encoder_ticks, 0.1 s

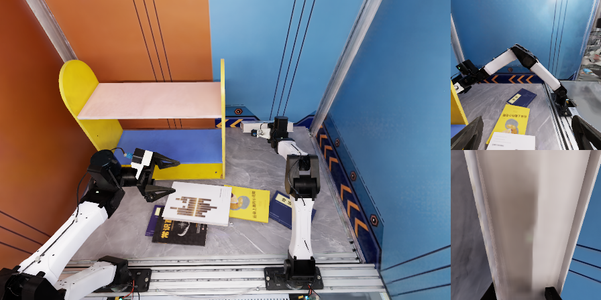R joints -1 137 104 4 -1 -91, 664 -312 104, 88 0 -47, 47 1 88, 38. L joints -12 63 47 17 78 -3, 219 90 341, 1 -100 -1, -100 -1 2, 95. Camera -128 -65 873, 64 0 -77, -1 -100 0
2038,3605,3236,2089,2040,1017,38,1914,2760,2578,2247,2935,2014,95

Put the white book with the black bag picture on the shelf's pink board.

2037,3593,3179,2135,2039,1017,12,1914,2760,2578,2247,2935,2014,95
